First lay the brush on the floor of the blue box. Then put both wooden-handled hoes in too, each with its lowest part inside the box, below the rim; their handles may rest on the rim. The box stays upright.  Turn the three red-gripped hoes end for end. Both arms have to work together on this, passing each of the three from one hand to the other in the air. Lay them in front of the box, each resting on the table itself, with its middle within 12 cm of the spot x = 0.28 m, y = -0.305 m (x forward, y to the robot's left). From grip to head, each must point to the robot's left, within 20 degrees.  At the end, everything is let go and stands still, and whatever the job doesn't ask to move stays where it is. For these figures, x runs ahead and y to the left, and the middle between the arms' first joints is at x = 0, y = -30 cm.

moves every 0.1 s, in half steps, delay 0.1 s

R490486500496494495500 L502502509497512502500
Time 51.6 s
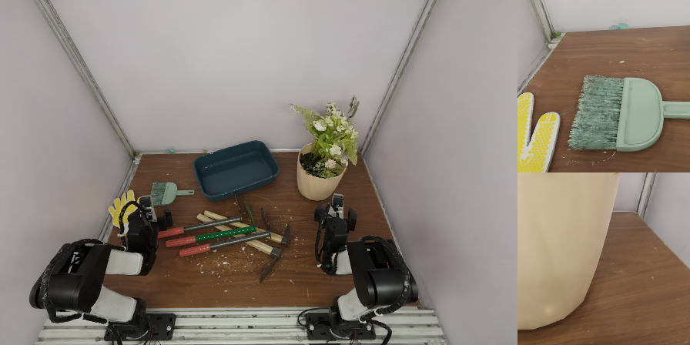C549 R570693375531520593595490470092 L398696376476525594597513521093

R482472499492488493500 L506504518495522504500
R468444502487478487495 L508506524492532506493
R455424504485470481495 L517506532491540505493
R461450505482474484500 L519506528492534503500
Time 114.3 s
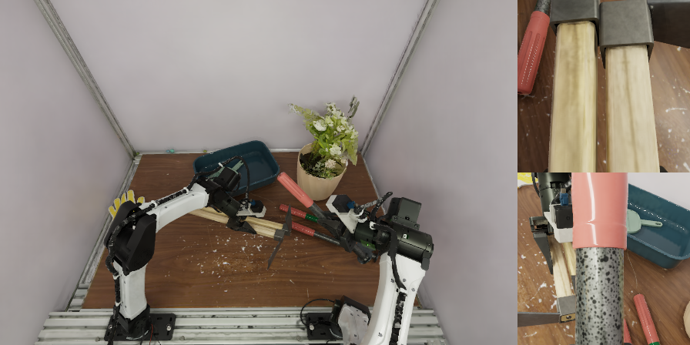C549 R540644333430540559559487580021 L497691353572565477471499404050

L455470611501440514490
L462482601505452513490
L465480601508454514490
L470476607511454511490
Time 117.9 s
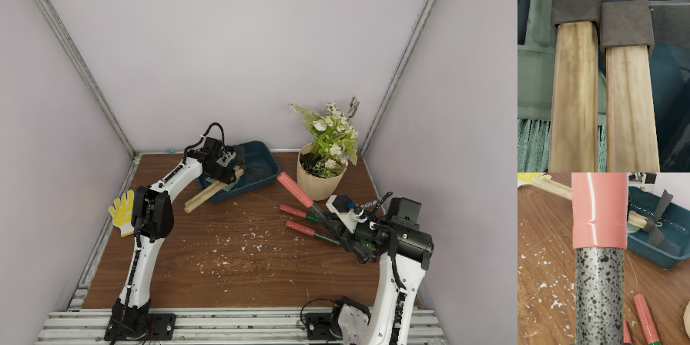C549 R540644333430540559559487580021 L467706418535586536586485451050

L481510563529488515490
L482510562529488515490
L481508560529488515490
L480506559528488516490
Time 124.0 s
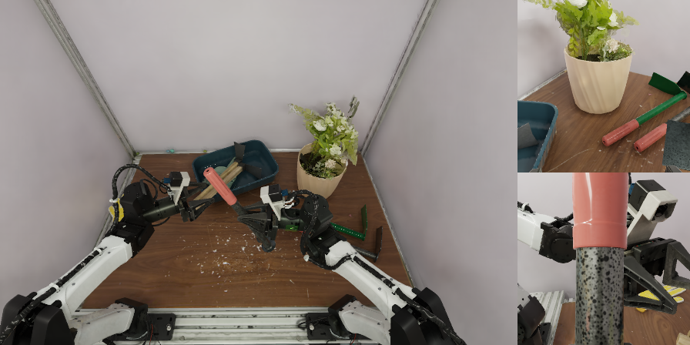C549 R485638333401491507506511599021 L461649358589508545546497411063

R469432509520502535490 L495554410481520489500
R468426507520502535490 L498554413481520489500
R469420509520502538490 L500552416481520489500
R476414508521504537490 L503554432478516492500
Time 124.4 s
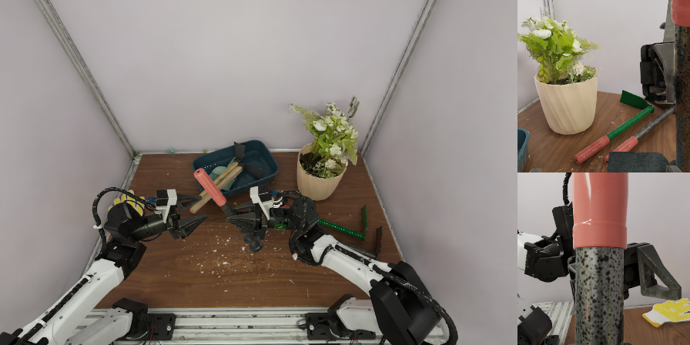C549 R477640333401485500498512599021 L460645342593495535535502407063

R476410511521504540490 L517556451477514493500
R475410510519504541490 L533558467475514494500
R483416508518508536490 L556564494472510499500
R499424508516510530490 L564572524465500504500
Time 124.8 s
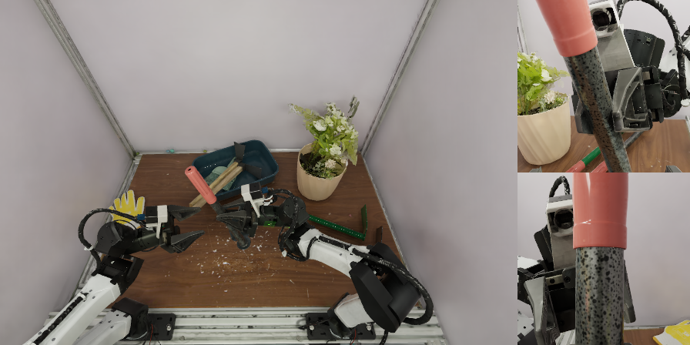C549 R470637333403478494492510599021 L463640329596485523524508403063

R512428509515514526490 L549576540463492508500
R511430511515514526490 L543568548467486510500
R513434513513516523490 L540558545473486511500
R511438514513516523490 L542552538477488510500
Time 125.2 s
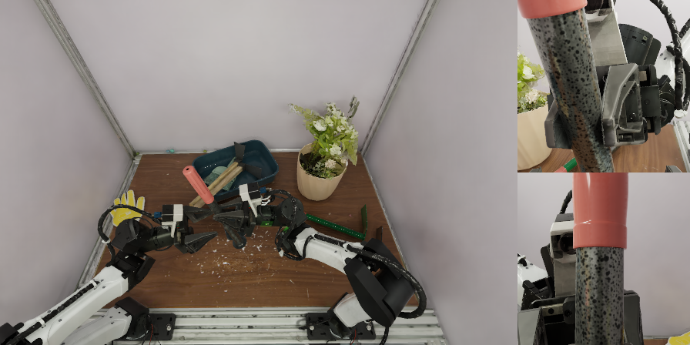C549 R470635333404475493490508599021 L471643331597485520521502402063

R510446513510514520490 L538560536477490513500
R510460510508512517490 L528568536477488513500
R506474508503508510490 L524568534478490514500
R504488505501506504490 L525568532478490514500
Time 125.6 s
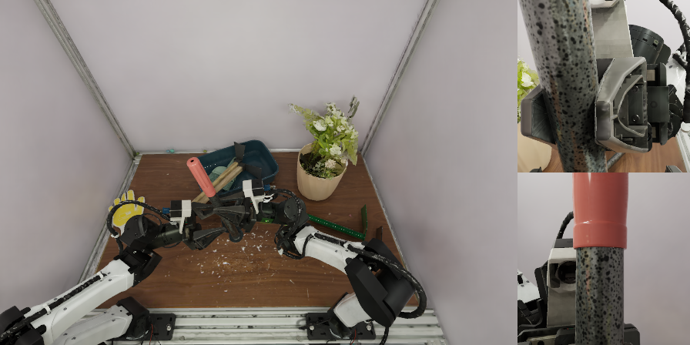C549 R471629334406467496495502600021 L476641332596483521522501402063

R501496502 L525568529478490517500
L527568527478492517500
L527572527478492517500
L523578530476492518500
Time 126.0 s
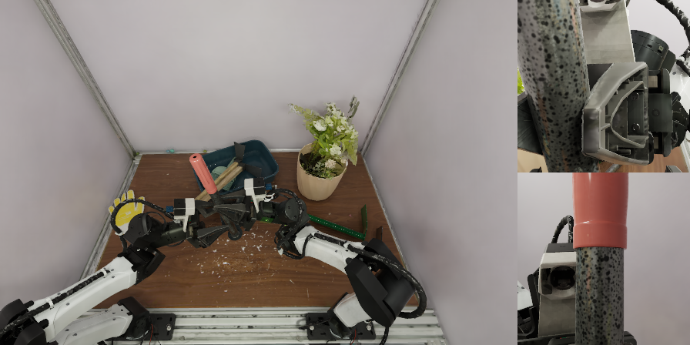C549 R471628335406466498497502600021 L478639333596482521522502402063

L518580526476492518500
L514576525478492517500
L512574521478492517500
L512576521478492517500
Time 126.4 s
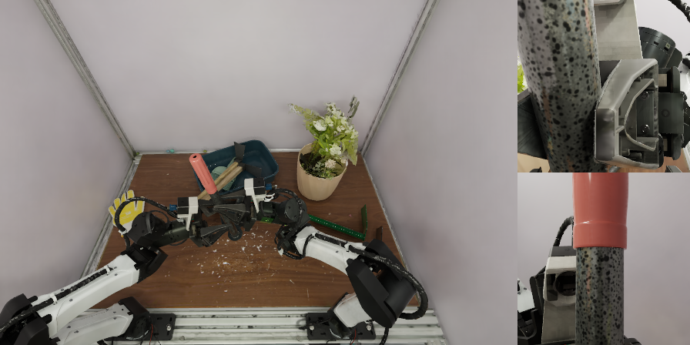C549 R471627335406466498497503600021 L480640334596482522523501403063

R499504498 L512576521478494517500
R499504498 L512576521479494519500
L509572518479494519500
L506560511481496515500
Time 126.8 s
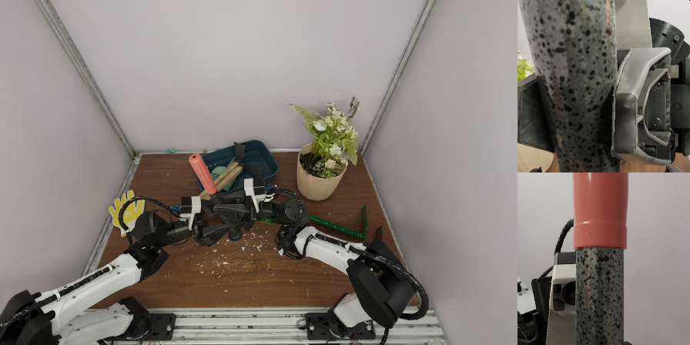C549 R471628335406466498497503600021 L480642335596484524524499403063

L503554510483496514500
L501540504487498510500
L500522500494500505500
L500506497
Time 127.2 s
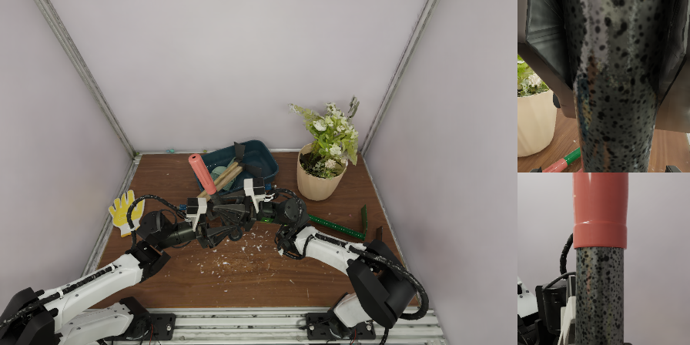C549 R471628335406466498497503600021 L481649337596492527526493404063

L499498496
L499496496
L500494497
L500494497
L500494497
L500494497
L500494497
L500494497
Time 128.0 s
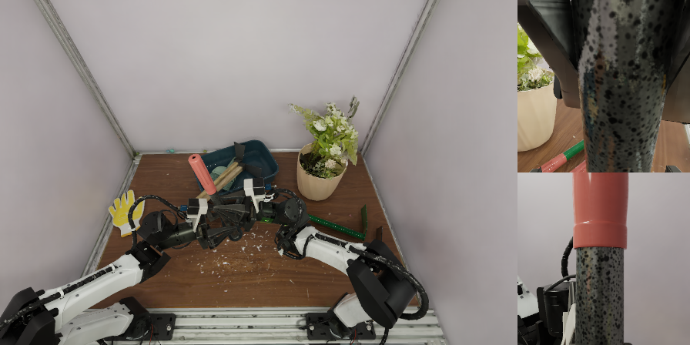C549 R471628335406466498497503600021 L481650337596493527527493404063

L500496497
L499496498
hold
hold
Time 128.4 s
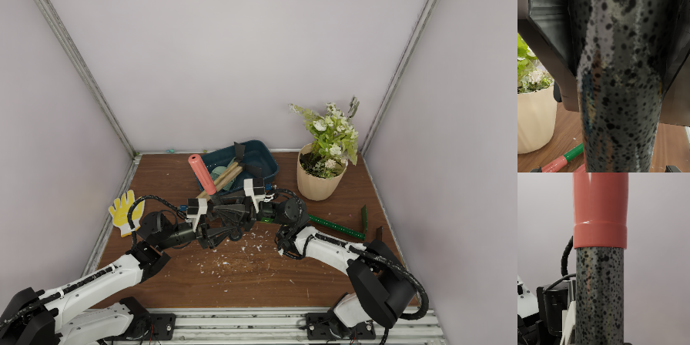C549 R471628335406466498497503600021 L481649337596492527527493404063

hold
L500498500500500500460
L500498500500500500460
L500498500500500500460
L500498503500498500475
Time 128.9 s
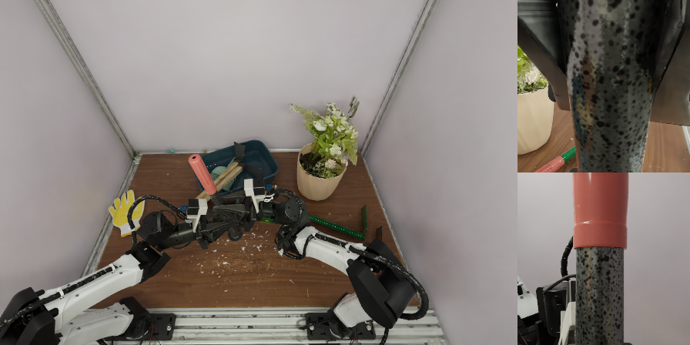C549 R471628335406466498497502600021 L481649336596492525525494403023

L498500504500498500479
L498500504500498500479
L498500504500498500479
R500502500498498501530
R500502500498498501530
R498504501497498500524
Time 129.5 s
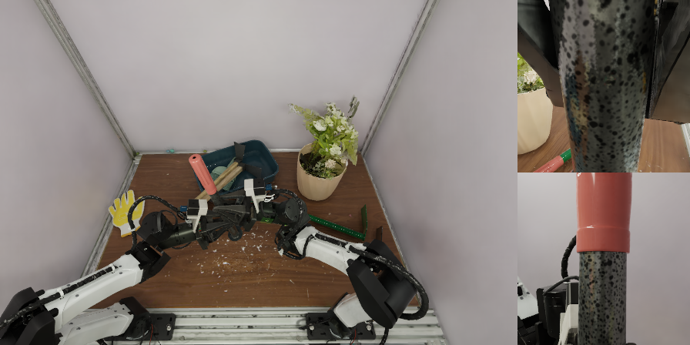C549 R471627334406466498497502600026 L481650336596493525525494403021

R493520511489498493500 L498484501505498496490
R488528514487500490500 L500472500509500493490
R488526514487500490500 L500474500509500493490
R510534513490500490500 L497480500509500495490
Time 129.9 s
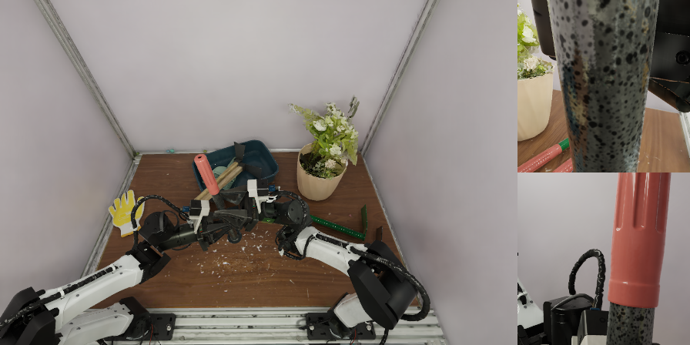C549 R472625333407462496497498600050 L481653336596496526526490404021

R534538511492500493500 L493486498509500498490
R560546509492502481500 L489504496506502511490
R578540502495504471500 L485516494506502523490
R564522491497502474500 L487518493506502523490
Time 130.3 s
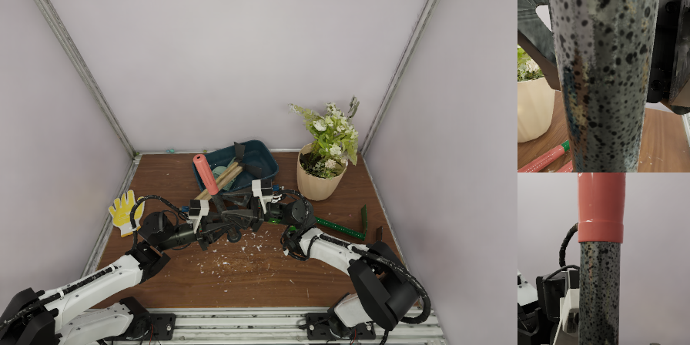C549 R478631336405469501499504600050 L480653337596498527527492404021

R559532487497500467500 L489520489505504529490
R556564500490502457500 L489522489506506533490
R545572508486502460500 L489516489506506531490
R551576506486502455500 L487520487506508533490
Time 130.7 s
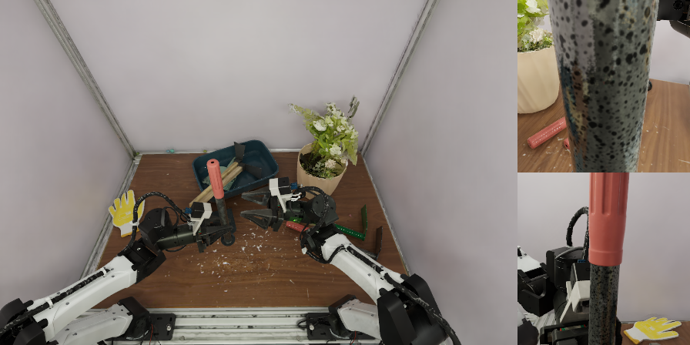C549 R488630335402479503503502600050 L478658337595510528529494404021

R554580504484502454500 L483526485506508536490
R548564503488502461500 L486520488505506532490
R553560497490502462500 L483524488503506533490
R558570496488500456500 L482526486504506535490
